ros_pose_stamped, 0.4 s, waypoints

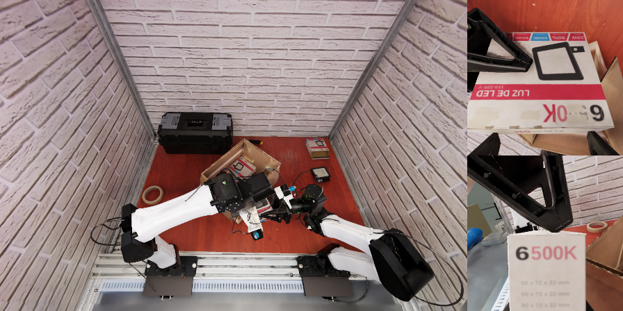R 154 -50 219, -13 99 -1, 96 12 -23, 37. L 162 3 271, 38 -29 -88, -22 90 -39, 77. Camera -128 71 893, 63 -1 -78, 0 -100 2
right_pose: {position: {x: 0.1539, y: -0.0495, z: 0.2192}, orientation: {x: -0.529, y: -0.476, z: -0.399, w: 0.579}}
right_gripper: {position: 0.0374}
left_pose: {position: {x: 0.1617, y: 0.0033, z: 0.2714}, orientation: {x: -0.144, y: 0.958, z: -0.176, w: 0.173}}
left_gripper: {position: 0.0770}

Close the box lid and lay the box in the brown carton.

right_pose: {position: {x: 0.1549, y: -0.0496, z: 0.2205}, orientation: {x: -0.526, y: -0.477, z: -0.401, w: 0.578}}
right_gripper: {position: 0.0350}
left_pose: {position: {x: 0.1539, y: -0.0012, z: 0.2703}, orientation: {x: -0.141, y: 0.959, z: -0.190, w: 0.157}}
left_gripper: {position: 0.0780}
